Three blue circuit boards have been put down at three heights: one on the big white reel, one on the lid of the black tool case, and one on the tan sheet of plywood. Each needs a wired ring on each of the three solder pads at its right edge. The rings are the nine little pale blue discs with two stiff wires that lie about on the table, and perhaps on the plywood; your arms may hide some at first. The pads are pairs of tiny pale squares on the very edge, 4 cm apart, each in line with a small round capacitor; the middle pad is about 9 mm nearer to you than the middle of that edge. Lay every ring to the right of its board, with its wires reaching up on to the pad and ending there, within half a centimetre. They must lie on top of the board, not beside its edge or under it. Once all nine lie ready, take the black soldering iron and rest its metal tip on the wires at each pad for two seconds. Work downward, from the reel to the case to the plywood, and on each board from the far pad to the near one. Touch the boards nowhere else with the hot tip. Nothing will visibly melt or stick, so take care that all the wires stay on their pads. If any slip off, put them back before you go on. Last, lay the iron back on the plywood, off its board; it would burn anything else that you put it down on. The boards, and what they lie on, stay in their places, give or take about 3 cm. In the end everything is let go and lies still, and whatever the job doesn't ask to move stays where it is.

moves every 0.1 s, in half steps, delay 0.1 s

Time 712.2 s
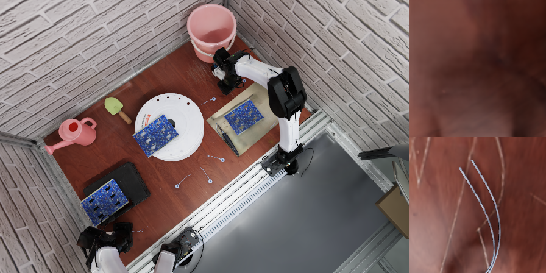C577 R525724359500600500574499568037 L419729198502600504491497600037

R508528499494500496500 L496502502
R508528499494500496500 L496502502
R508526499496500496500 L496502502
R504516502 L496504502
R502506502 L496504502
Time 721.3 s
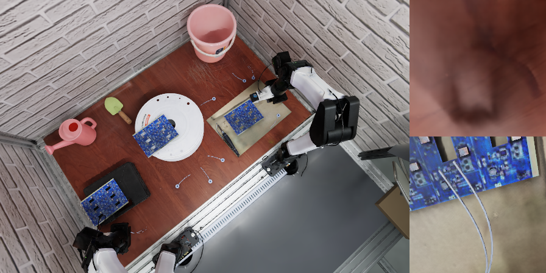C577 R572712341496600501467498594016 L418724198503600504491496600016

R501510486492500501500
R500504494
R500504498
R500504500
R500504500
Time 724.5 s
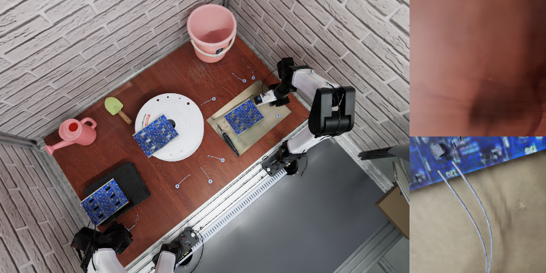C577 R579723342495600497469502595016 L416724199497600505426494567016

R502512504 L516520493498492494500
R502508504 L515518491498496494500
R502506502 L517518491498498494500
R502506500 L517518491498498494500
R500504498 L516514493
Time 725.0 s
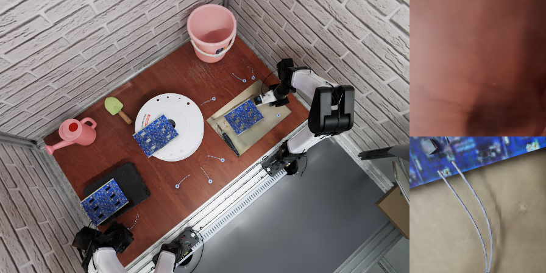C577 R579725342495600497469501595016 L417726199497600505424495564016

R500502500 L508506495
L502502498
hold
hold
hold
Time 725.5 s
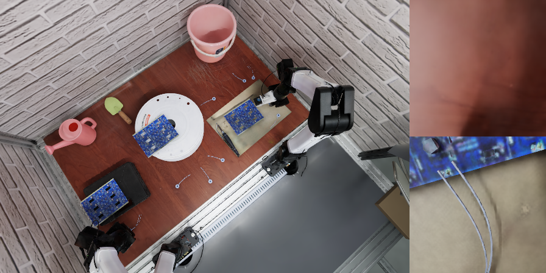C577 R579725342495600498467500595016 L418727198499600505423496564016

L500500500500500500514
L500500500500500500508
hold
hold
hold
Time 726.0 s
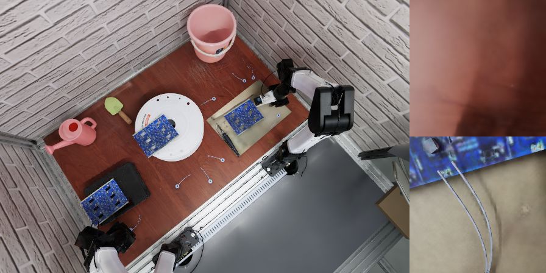C577 R579725342495600498467500595016 L418727198499600505423496564024

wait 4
L500484498
L500472498
L500468498
L494460498
L492458501
L494460500
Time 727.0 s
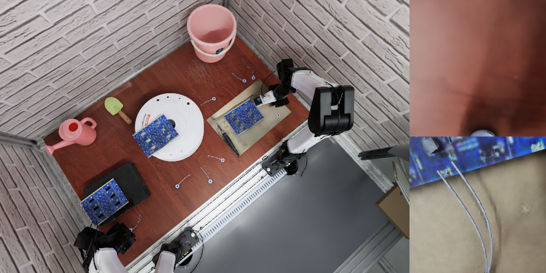C577 R580725342495600498467500595016 L419726198500600504423497564024

L496464500
L498466502500512502512
L498468504500522502512
L499466508500530502507
L496470506500526502500
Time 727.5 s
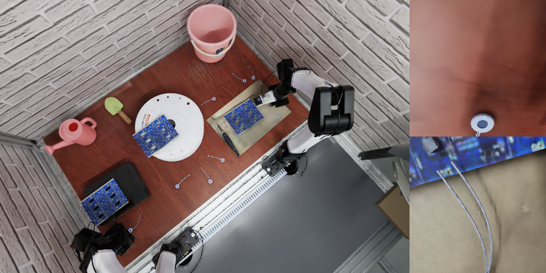C577 R580725342495600498467500595016 L419721198501600504426498567035

L496476506502562502500
L496480504502596502500
L494482504502626504500
L494482504502642504500
L492482507504650504500
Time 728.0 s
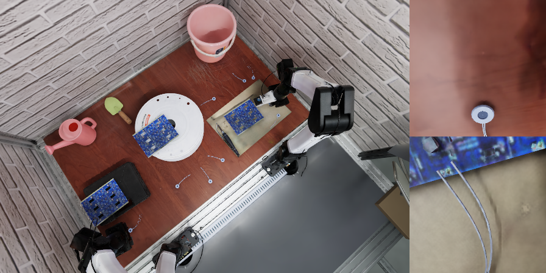C577 R580725342495600498467500595016 L420720198503600503461498592036

L494482506502654504500
L494484506502656504500
L492484507504656504500
L494484504504656502500
L494486504504658502500
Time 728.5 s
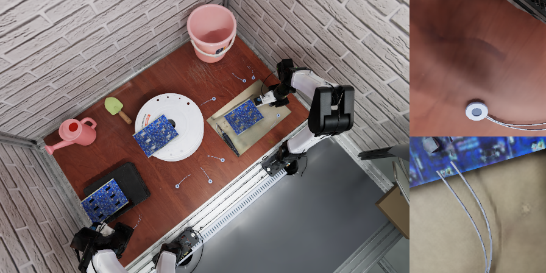C577 R580725342495600498467500595016 L420720198505600500547497588036

L494486506504658502500
L492486507504658504500
L495486508504656502500
L495486508506656502500
L495486508506656502500
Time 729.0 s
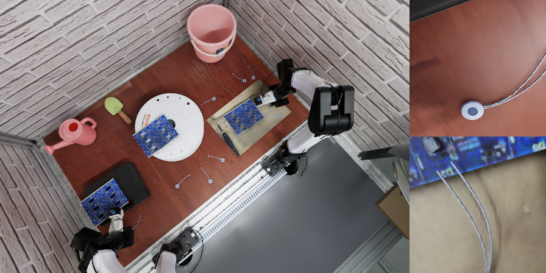C577 R580725342495600498467501595016 L420720197505600495598496517036

L495486508506656502500
R502500500 L495486508506626502500
L495486508506596502500
L495486510506560502500
L495486510506536504500
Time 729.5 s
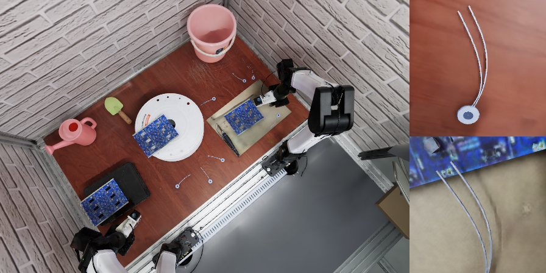C577 R580725342495600498467501595016 L420720197502600493584494445036

L495486510506520504500
L495486510506512504500
L495486510506508504500
L495486508506506502500
L497488508506504502500
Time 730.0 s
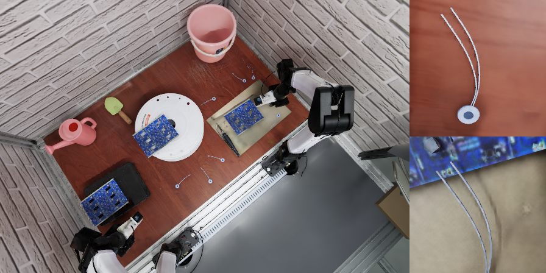C577 R580725342495600498467501595016 L419720197501600493577495437036

L497490508506502502500
L501492508
L502496506
L502498502
hold
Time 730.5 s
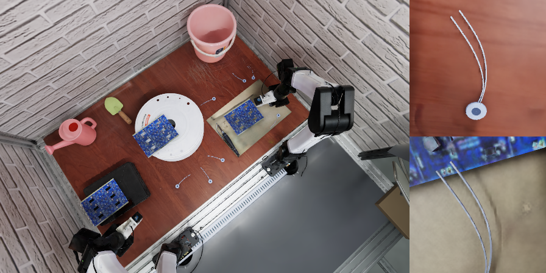C577 R580725342495600498468501595016 L419718198499600495576497435036

hold
hold
hold
R500500500500500500514
R500500500500500500508
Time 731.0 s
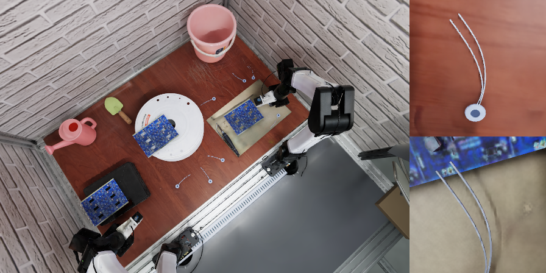C577 R580725342495600498468501595018 L419718199500600496576497435036

hold
hold
hold
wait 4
R500484500
R500468500
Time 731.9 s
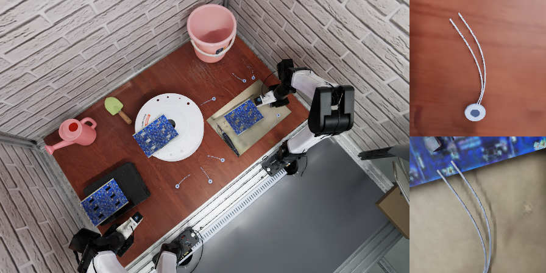C577 R580725342495600498468501595024 L419718199500600496576497435036

R500454502
R501440508
R503450508504516500512
R504466500500534498512
R506478494498548498507
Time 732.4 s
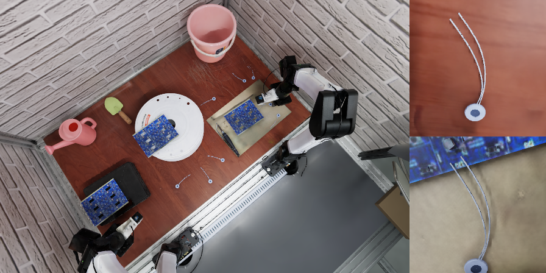C577 R580719341495600497470502595032 L419718199500600496576497435036

R508482495500556496500
R508482497502560496500
R508484493500562496500
R507488489498564496500
R509488489498564496500
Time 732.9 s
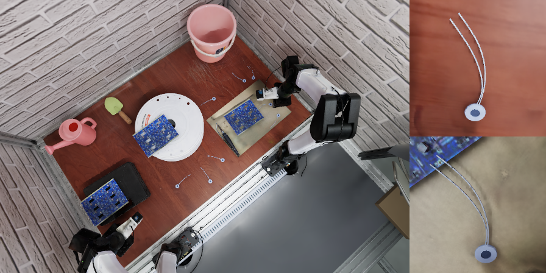C577 R581717340496600496500504600036 L419718198500600496576497435036

R509488489500564496500
R509488489500564496500
R507488491500564496500
R507490491500564496500
R507490491500564496500
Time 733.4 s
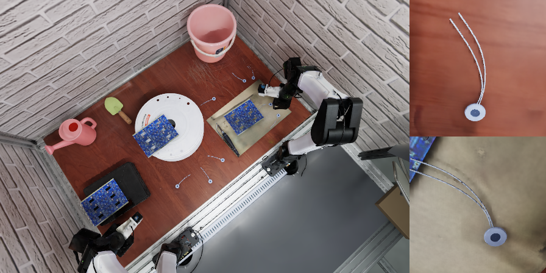C577 R582716338498600495535505593036 L419718198500600496576497435036

R509490491502564496500
R510488493502564496500
R510488493502564498500
R508488493502564498500
R508490493502564498500
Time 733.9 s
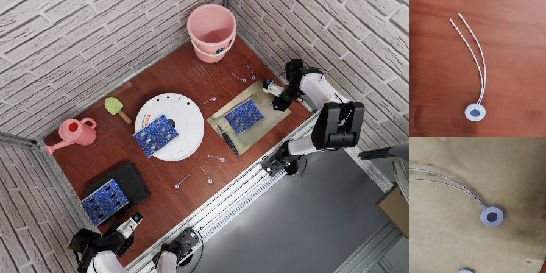C577 R583715336498600494566505575036 L419718198500600496576497436036

R508490493502564496500
R508490495504564496500
R510490495504564496500 L498524502500494500500
R510488495504564496500 L496546504500488500500
R508490499504548498500 L498546504500488498500
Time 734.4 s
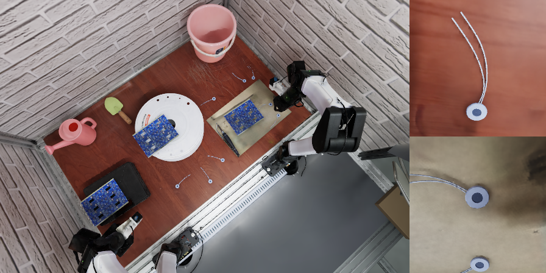C577 R585714334498600494588504547036 L418719199499600496577498436036

R506490498504548498500 L506548502498490496500
R506492498504552498500 L504538502500494498500
R508490495504558496500 L506532502
R510490497504560496500 L508528499
R510490497506562496500 L508524499
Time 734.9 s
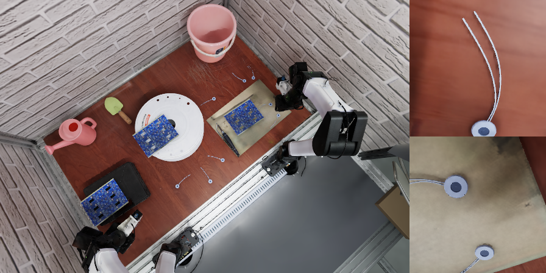C577 R586713332498600494598503519036 L418724199498600496580499439036

R510490495506564496500 L510524499
R510490495506564496500 L514526499498500494500
R512488497506564496500 L514526499498498494500
R510492499506556496500 L514526499498498494500
R510494499506550496500 L514526497498498494500
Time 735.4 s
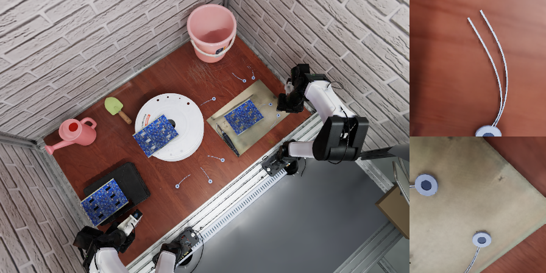C577 R587712330498600495599501484036 L417725199498600496580500440036

R506502502504536498500 L514526497498500494500
R506508506504524498500 L516526497498500494500
R505512508506516498500 L514524497498500494500
R505516512506512498500 L514524499498500494500
R503516516508510497500 L514524499498500494500
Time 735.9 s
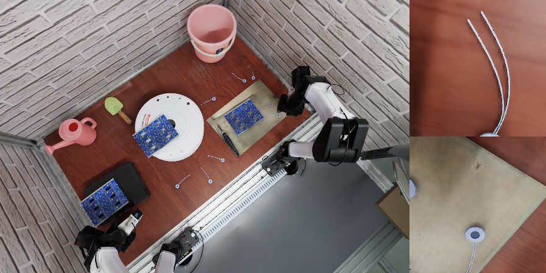C577 R588713328498600493595500468036 L417727199498600497580500440036

R503516520510508497500 L516524497498500494500
R503514520508506497500 L516522497498500494500
R503508520508506497500 L516520497498500494500
R503504520508504497500 L516518497498500494500
R503502518508504497500 L516518497498500494500
